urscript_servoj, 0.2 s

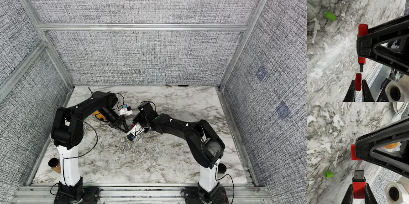R joints 42 107 70 -9 -12 -102, 349 45 111, 39 58 -71, 37 61 70, 16. L joints -16 120 93 -75 44 20, 303 94 108, -36 -61 -70, -37 -60 71, 8. Camera -138 -56 893, 64 0 -77, 0 -100 0
servoj([0.7254, 1.8618, 1.2132, -0.1561, -0.2074, -1.7743]) # right
rq_move(210) # right
servoj([-0.2705, 2.1005, 1.6190, -1.3171, 0.7721, 0.3447]) # left
rq_move(234) # left

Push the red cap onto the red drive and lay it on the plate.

servoj([0.7260, 1.8859, 1.2180, -0.1327, -0.2297, -1.7557]) # right
rq_move(255) # right
rq_move(255) # left
